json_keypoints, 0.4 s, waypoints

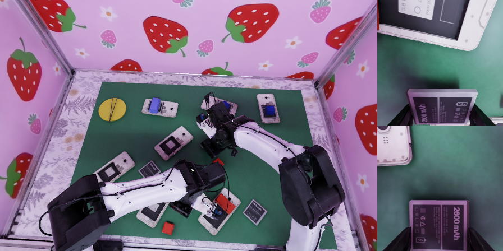R 372 -79 27, 21 19 -96, 66 -75 0, 63. L 166 10 36, 0 3 -100, -87 49 2, 63. Camera 26 -3 805, 48 2 -88, 4 -100 0
{"right": {"points": [346.7, -101.4, 141.9, 344.9, -47.9, 26.9, 399.8, -109.6, 27.0]}, "left": {"points": [166.6, 6.5, 155.7, 129.8, 29.8, 36.4, 202.3, -10.5, 35.0]}}

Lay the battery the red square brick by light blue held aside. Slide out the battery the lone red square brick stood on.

{"right": {"points": [348.0, -95.5, 150.8, 352.7, -44.9, 37.0, 398.9, -94.6, 37.0]}, "left": {"points": [170.1, 2.6, 159.4, 139.4, 19.2, 39.8, 199.0, -12.5, 39.1]}}
